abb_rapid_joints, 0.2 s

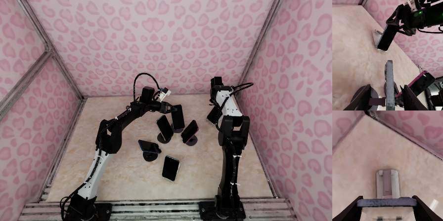R joints -3 132 122 -55 25 46, 540 -404 119, 34 -44 -83, -81 -58 -3, 72. L joints -26 151 132 -13 60 -18, 508 -107 133, -1 -96 -28, -69 -20 70, 45. Camera -120 -64 882, 64 1 -77, -1 -100 -2
T_ROB_R: MoveAbsJ [-3.2,132.0,121.7,-55.4,25.0,46.5], vmax, fine, tool0;
T_ROB_R: g_MoveTo 71.8;
T_ROB_L: MoveAbsJ [-26.4,151.2,131.9,-13.1,60.4,-17.6], vmax, fine, tool0;
T_ROB_L: g_MoveTo 44.7;

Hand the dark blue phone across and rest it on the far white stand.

T_ROB_R: MoveAbsJ [-3.6,128.9,116.3,-51.9,23.8,41.0], vmax, fine, tool0;
T_ROB_R: g_MoveTo 61.3;
T_ROB_L: g_MoveTo 44.2;
